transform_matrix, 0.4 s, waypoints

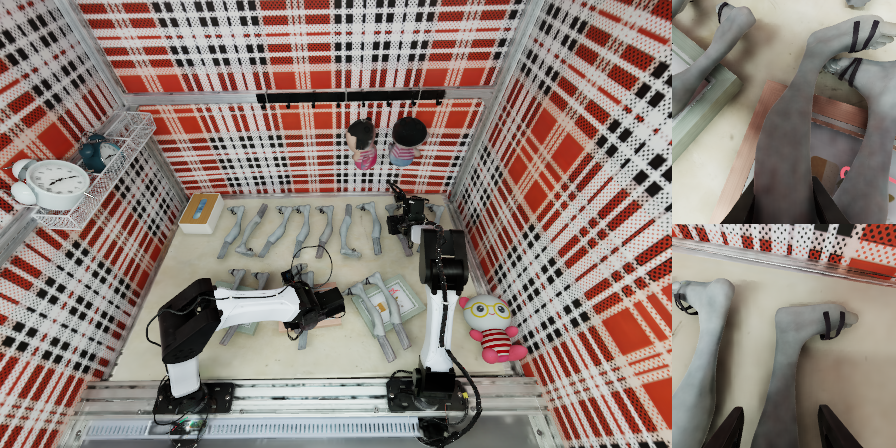R 585 -306 31, 73 17 -66, 22 -98 -1, 54. L 233 56 52, 50 32 -80, 43 -90 -9, 30. Camera -128 -83 876, 64 1 -77, -1 -100 -2
right matrix: 0.648 0.218 0.729 0.585 0.140 -0.976 0.167 -0.306 0.748 -0.006 -0.663 0.031; gripper: 0.054
left matrix: 0.747 0.435 0.503 0.233 0.306 -0.896 0.321 0.056 0.590 -0.086 -0.803 0.052; gripper: 0.030

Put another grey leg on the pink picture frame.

right matrix: 0.651 0.213 0.729 0.590 0.142 -0.977 0.159 -0.307 0.746 0.000 -0.666 0.018
left matrix: 0.726 0.446 0.524 0.236 0.279 -0.887 0.367 0.065 0.628 -0.120 -0.768 0.047; gripper: 0.019
